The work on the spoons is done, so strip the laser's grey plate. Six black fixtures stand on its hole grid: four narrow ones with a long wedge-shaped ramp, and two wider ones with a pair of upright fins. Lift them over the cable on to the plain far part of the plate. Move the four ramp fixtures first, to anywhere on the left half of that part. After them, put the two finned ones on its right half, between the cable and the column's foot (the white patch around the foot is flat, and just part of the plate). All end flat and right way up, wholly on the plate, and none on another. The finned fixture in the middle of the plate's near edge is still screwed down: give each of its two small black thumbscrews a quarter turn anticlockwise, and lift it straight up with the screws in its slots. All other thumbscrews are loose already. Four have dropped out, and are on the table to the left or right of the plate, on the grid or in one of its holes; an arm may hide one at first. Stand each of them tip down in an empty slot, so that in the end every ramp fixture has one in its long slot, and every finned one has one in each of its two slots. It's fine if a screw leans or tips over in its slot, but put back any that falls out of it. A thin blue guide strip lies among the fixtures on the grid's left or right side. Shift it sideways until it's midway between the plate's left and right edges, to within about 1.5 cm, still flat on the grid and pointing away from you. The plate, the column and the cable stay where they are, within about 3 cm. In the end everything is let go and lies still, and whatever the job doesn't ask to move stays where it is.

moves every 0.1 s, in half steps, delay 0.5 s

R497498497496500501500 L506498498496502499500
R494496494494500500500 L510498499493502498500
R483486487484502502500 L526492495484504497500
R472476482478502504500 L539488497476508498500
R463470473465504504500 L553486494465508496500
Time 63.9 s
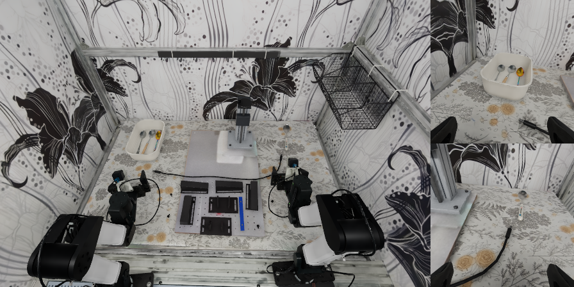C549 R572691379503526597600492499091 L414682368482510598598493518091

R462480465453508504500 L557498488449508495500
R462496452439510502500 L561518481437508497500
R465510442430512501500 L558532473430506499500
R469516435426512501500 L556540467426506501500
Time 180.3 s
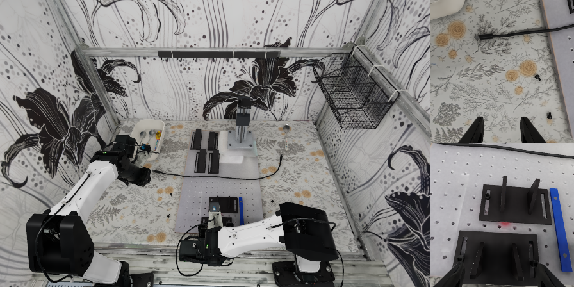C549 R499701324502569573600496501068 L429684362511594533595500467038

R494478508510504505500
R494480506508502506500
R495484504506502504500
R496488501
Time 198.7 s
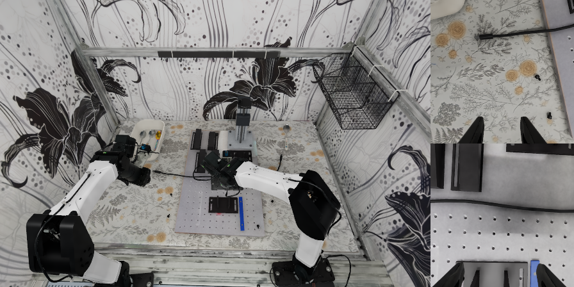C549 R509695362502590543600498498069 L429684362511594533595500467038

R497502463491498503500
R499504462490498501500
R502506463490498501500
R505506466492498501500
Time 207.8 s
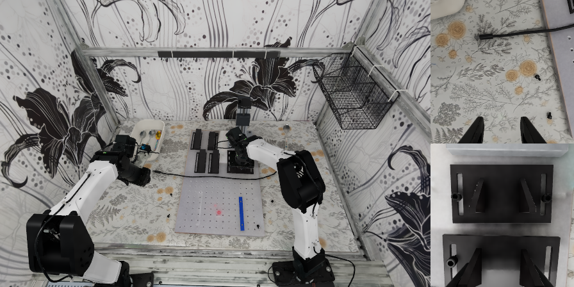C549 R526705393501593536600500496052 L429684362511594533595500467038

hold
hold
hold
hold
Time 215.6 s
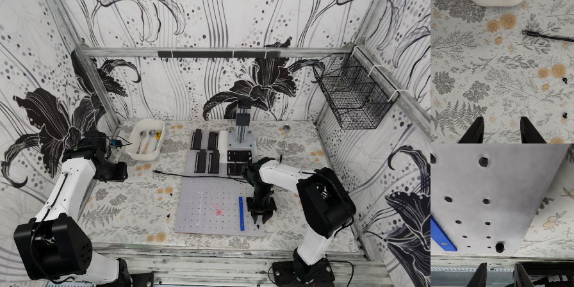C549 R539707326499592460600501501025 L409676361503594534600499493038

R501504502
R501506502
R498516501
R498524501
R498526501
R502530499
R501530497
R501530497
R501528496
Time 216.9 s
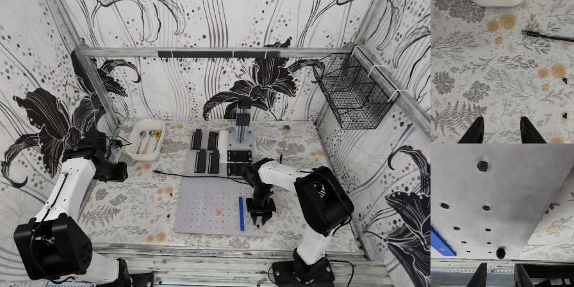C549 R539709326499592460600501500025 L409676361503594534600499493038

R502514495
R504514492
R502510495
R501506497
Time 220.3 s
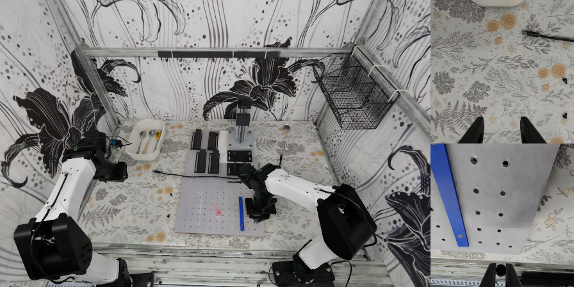C549 R536702327499599486600501502008 L409676361503594534600499493038

R417482595546512505500
R436480576538510506500
R436480578538510506500
R432478579540510505500
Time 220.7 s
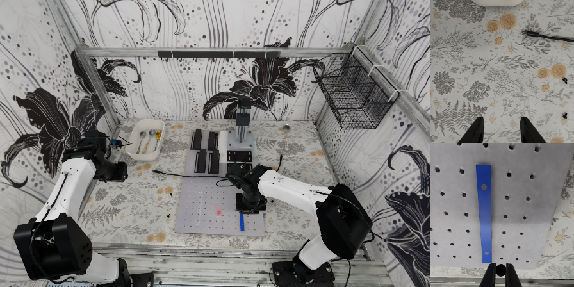C549 R527701337501600505600499500008 L409676361503594534600499493038

R419478590544508506500
R434478572538508506500
R435476574538508506500
R432474579542510504500
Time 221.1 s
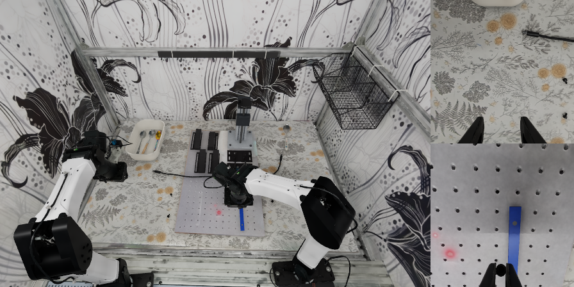C549 R518702345503598520600498497008 L409676361503594534600499493038

R417474589546510505500
R434476572538508506500
R436472571538508506500
R434470576540508505500
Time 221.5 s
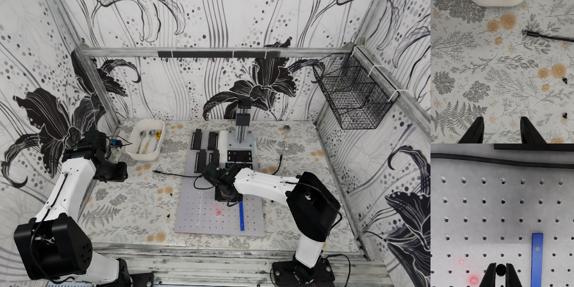C549 R510702354504594533600498495008 L409676361503594534600499493038

R418470586546510505500
R433474568538508506500
R437472567540508505500
R434468572542508504500
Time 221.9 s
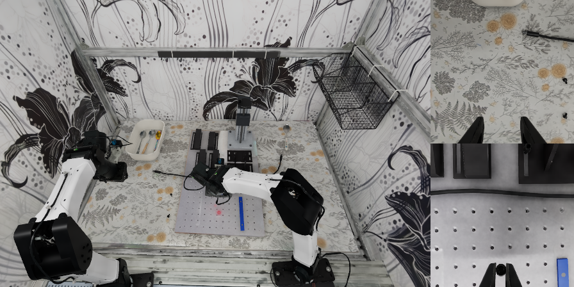C549 R502703362506588546600497492008 L409676361503594534600499493038

R420466585546510505500
R434470566537508504500
R440472564537508504500
R439470566541508502500
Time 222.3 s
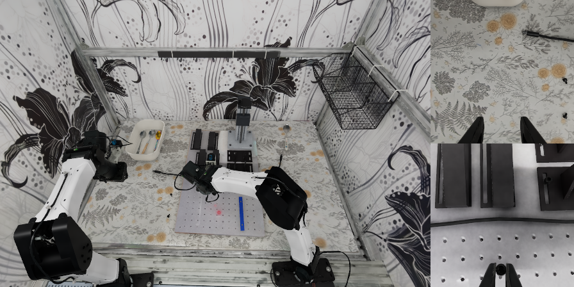C549 R493703370508581558600497491008 L409676361503594534600499493038

R430470573543508502500
R435480568540508501500
R445484555536506500500
R459484546532506501500
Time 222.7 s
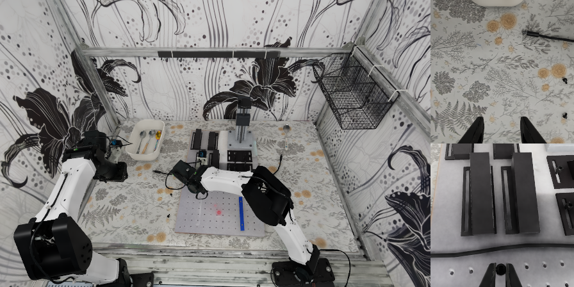C549 R484703379510572569599498488008 L409676361503594534600499493038

R470488534527504503500
R478490527521504505500
R480492522517504507500
R484496516515502505500
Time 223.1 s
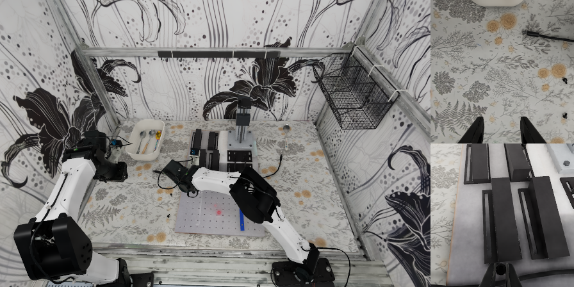C549 R476704388513561578599498485008 L409676361503594534600499493038

R488500515512502504500
R489502512512502504500
R495506510510502503500
R497510510509502501500
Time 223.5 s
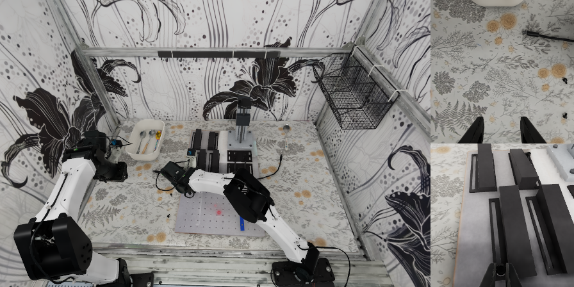C549 R474706391514556582599499484008 L409676361503594534600499493038

R497508510509502501500
R497504510509502501500
R497500510509504501500
R497498510509504501500
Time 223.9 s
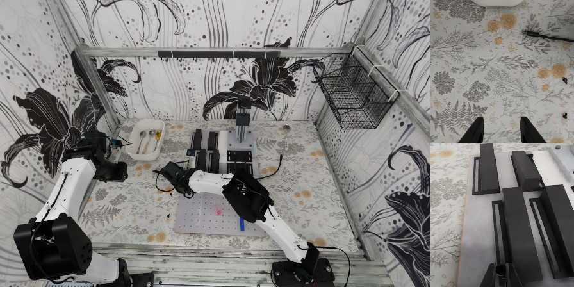C549 R473707391513555583599501484008 L409676361503594534600499493038

R495496510509504501500
R495494510509504501500
R495494510507502502500
R492490507506502504500
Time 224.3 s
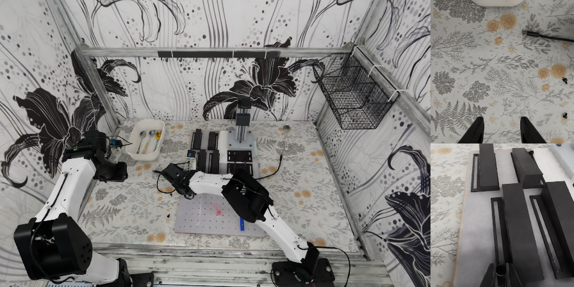C549 R474708391513554583599500485008 L409676361503594534600499493038

R492486507504500505500
R493488505
R496492501
R498496501
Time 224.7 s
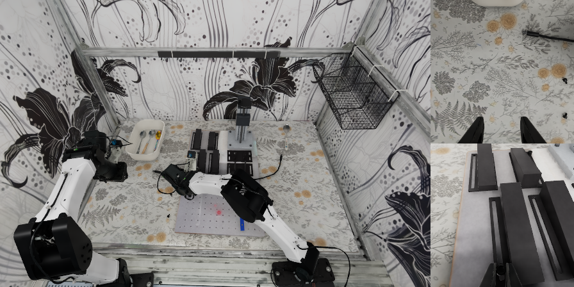C549 R474710392515553584599499483008 L409676361503594534600499493038

hold
hold
hold
hold
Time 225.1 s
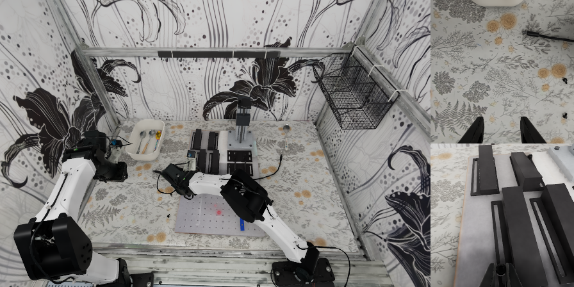C549 R473708393514552585599501483008 L409676361503594534600499493038

hold
R502498499
R504498499
R506498500
R506498498
R506498498
R505500496
R505500496
R506500494
R506500494
R505496496
R500488500
R496484501
R496486499
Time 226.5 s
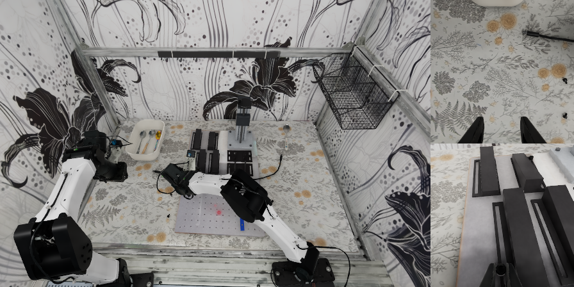C549 R473708393514551585599501484008 L409676361503594534600499493038

R497490499
hold
hold
R500504500
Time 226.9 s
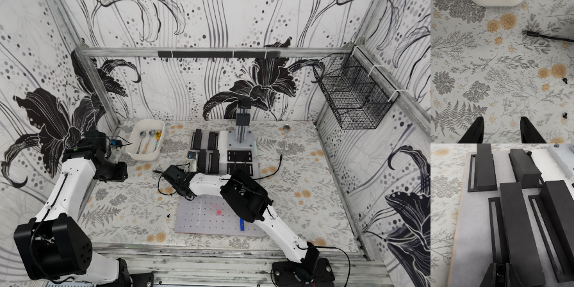C549 R474709392514552584599500484008 L409676361503594534600499493038

R500504500
hold
hold
hold
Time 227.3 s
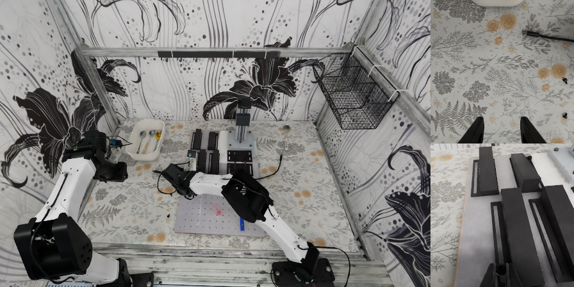C549 R474707392513552585599502484008 L409676361503594534600499493038

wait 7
R502502499
R504502499
R504502499
R504502501
R504504499
R502502499
hold
hold
hold
R501502502
R502506499
R502510499499500498500
R502512499
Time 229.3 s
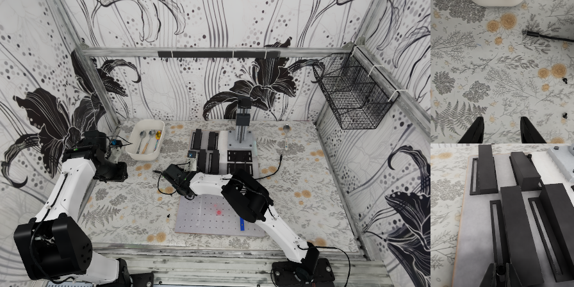C549 R474708392513552585599501484008 L409676361503594534600499493038

R501512502
R503516501499500496500
R502516499
R502518499
R502516499
R502516499
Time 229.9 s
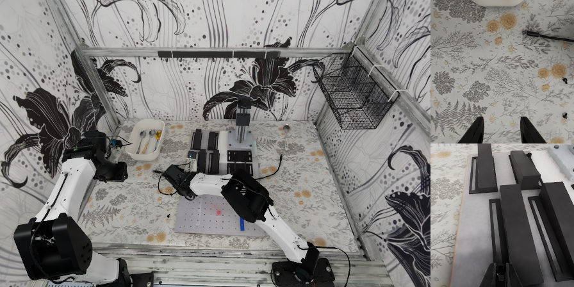C549 R474709392513552585599501484008 L409676361503594534600499493038

R502518499
R502516499
R502516499
R502516499
R502516499
R502512499
R503504501
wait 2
R500502500500502500514
